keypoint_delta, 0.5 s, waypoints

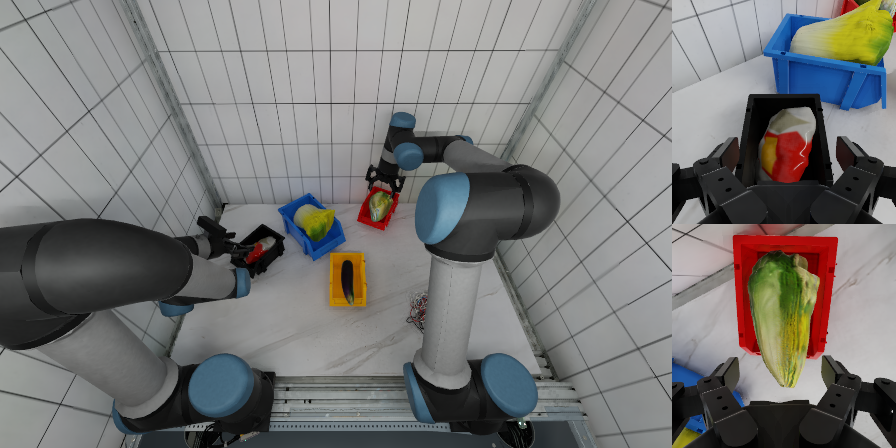R 167 730 788, -13 99 -4, 91 10 -41, 74. L -315 743 565, 44 64 63, 82 0 -58, 85. Camera 898, 0 76 65, 100 1 0

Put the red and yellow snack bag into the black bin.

done
